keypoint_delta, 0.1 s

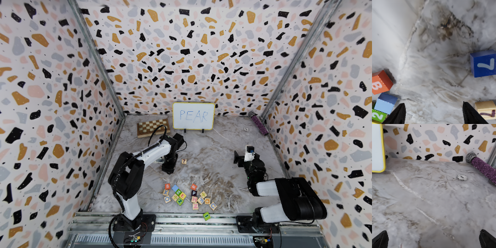R 365 784 459, 3 25 97, 100 -8 -1, 94. L -77 816 371, -3 100 -5, 22 5 97, 58. Camera 883, 1 75 66, 100 -2 0

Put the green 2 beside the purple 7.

R500500500 L514497432532498503479504514
